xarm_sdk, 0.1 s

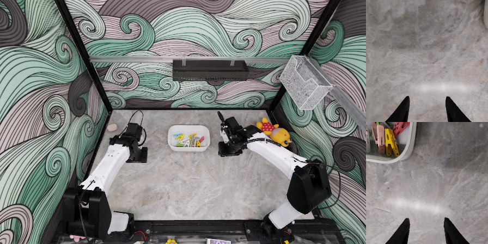R 320 -140 124, 24 13 -96, 16 -98 -10, 45. L 287 276 126, 28 0 -96, 0 -100 0, 47. Camera -118 74 872, 65 -1 -76, 0 -100 1
right.set_servo_cartesian([319.6, -140.5, 123.6, -174.2, -14.8, 7.5])
right.set_gripper_position(411)
left.set_servo_cartesian([286.8, 276.1, 126.5, -179.9, -16.3, 0.2])
left.set_gripper_position(434)

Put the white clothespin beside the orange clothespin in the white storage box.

right.set_servo_cartesian([310.3, -148.8, 130.3, -175.2, -15.1, 8.7])
right.set_gripper_position(420)
left.set_servo_cartesian([286.7, 276.1, 126.3, -179.9, -16.3, 0.2])
left.set_gripper_position(444)
